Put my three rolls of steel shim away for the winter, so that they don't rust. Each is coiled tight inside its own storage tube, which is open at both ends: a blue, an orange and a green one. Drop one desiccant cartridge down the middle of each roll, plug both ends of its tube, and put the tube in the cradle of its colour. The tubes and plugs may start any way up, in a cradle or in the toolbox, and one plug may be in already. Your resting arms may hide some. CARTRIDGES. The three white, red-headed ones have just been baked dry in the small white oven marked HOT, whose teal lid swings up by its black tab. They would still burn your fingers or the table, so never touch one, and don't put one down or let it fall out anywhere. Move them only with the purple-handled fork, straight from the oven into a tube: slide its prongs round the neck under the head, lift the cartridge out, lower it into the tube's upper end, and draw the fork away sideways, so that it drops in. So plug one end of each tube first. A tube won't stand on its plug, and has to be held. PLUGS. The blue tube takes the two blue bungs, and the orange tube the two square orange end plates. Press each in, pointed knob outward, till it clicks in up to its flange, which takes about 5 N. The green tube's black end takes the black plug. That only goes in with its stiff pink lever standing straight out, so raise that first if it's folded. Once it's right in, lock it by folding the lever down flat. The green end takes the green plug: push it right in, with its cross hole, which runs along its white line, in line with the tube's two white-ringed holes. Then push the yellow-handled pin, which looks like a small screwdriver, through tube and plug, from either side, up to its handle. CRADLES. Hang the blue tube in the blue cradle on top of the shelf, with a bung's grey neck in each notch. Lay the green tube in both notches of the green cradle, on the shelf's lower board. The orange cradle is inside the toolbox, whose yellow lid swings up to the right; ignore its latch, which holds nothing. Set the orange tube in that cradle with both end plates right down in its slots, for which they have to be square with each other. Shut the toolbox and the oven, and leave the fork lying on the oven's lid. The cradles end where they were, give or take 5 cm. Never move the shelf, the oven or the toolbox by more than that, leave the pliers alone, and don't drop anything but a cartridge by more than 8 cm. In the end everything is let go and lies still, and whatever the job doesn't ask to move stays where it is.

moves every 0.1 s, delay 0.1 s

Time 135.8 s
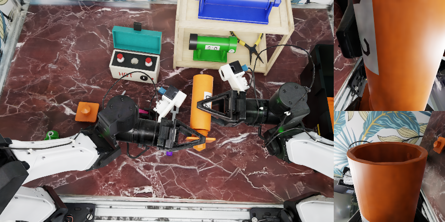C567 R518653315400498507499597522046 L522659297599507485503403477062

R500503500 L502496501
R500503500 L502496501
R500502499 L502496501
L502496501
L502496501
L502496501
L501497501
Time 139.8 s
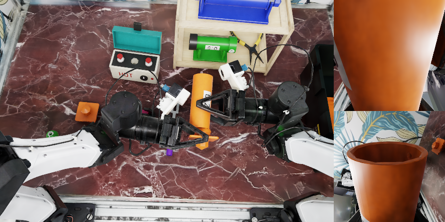C567 R518653317400498508500598521046 L523657297598506483502403477062

hold
R500500499 L499501501
hold
hold
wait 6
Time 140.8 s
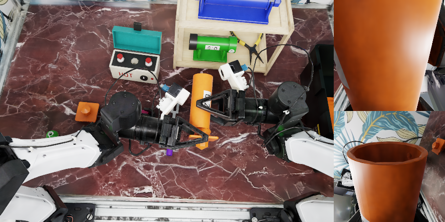C567 R518653317400498508500598521046 L523657297598506483502403477062

hold
hold
hold
R500500501 L498501498
R499500503 L496502497
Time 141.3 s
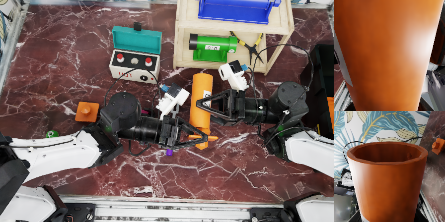C567 R518653317400498508500598521046 L523658298598506483502403477062

R500500502 L496502497
R500500501 L497500497
L498499497
L499499497
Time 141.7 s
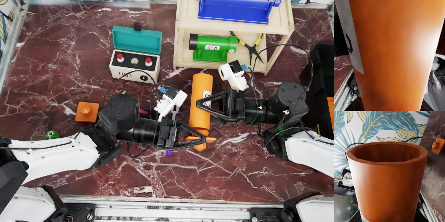C567 R518653316400498508500598521046 L522659297599507484503403477062

R501500500 L500499497
R501501499 L500498498
L500496499
L501494499
R502500498 L500495498
R502501497 L499497498
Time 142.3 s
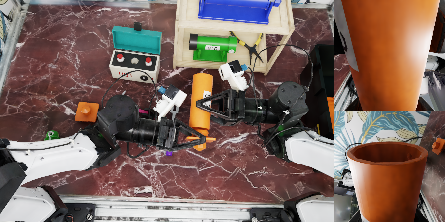C567 R518653316400498508500598522046 L522658297599506484502403476062

R502501496 L499500498
R502501496 L499503498
R502501497 L500506498
R501501498 L500507498
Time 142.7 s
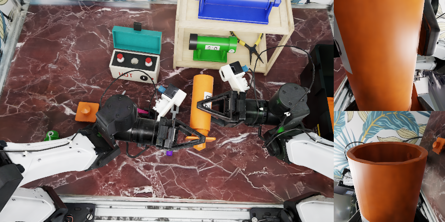C567 R518653316400498508500598522046 L522657297599505484501403476062

R501502500 L501507499
R500503501 L502507500
R500503502 L503507501
R500503503 L504507502
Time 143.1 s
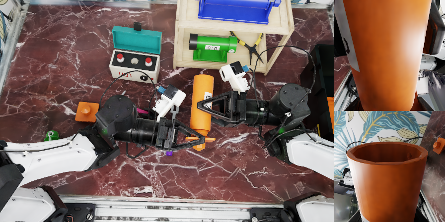C567 R519653315400498508500597523046 L521657297599505485501403476062

R499503504 L505506503
R499503505 L505504503
R499503505 L504501503
R499501505 L504498503
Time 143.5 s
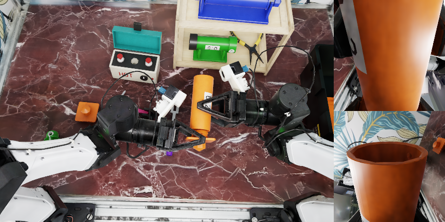C567 R518653316400498508500598522046 L522658297599506484502403476062

R499500504 L504497502
R499500504 L503496501
R500500503 L502496501
R500499502 L501496500
R500498501 L501497500
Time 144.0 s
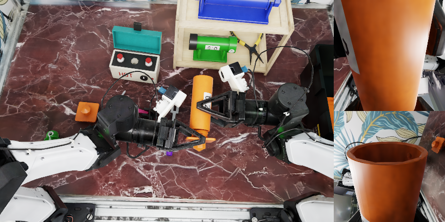C567 R518654316400498508500598521046 L522658297599506484502403477062

R500498501 L502499500
R501498500 L503500500
R501498499 L503500501
R501498499 L503500501
R501498499 L502500502
R501498499 L503500501
R501498499 L503500501
R501498499 L503500501
